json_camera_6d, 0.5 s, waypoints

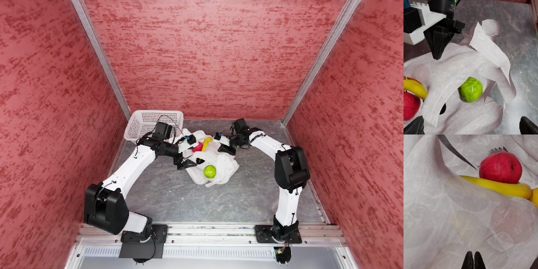R 105 89 925, -66 39 64, 16 -76 63, 0. L -41 100 762, 79 28 54, 17 75 -64, 88. Camera 883, 1 -64 -77
{"right": {"position": [0.105, 0.089, 0.925], "rotation": [-0.736, -0.516, -0.439, 0.161, -0.763, 0.626], "gripper": 0.000}, "left": {"position": [-0.041, 0.100, 0.762], "rotation": [0.589, -0.597, -0.545, 0.170, 0.750, -0.639], "gripper": 0.088}}

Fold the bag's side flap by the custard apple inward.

{"right": {"position": [0.125, 0.073, 0.852], "rotation": [-0.672, -0.601, -0.433, 0.266, -0.741, 0.617], "gripper": 0.056}, "left": {"position": [-0.041, 0.100, 0.762], "rotation": [0.589, -0.597, -0.545, 0.169, 0.751, -0.639], "gripper": 0.089}}
